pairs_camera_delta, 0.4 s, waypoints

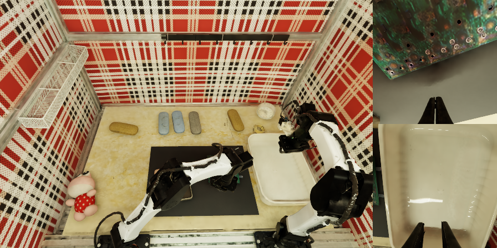R 420 113 848, -3 51 86, 99 -8 9, 20. L 152 284 874, -1 65 76, 91 32 -26, 3. Camera 895, 1 -64 -77

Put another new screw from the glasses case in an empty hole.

R: position x=+0 y=+0 z=+0 rotation rx=+0.1 ry=-0.1 rz=+0.0 grip=+1 | L: position x=+8 y=-37 z=-20 rotation rx=+22.6 ry=+2.2 rz=-8.4 grip=-3
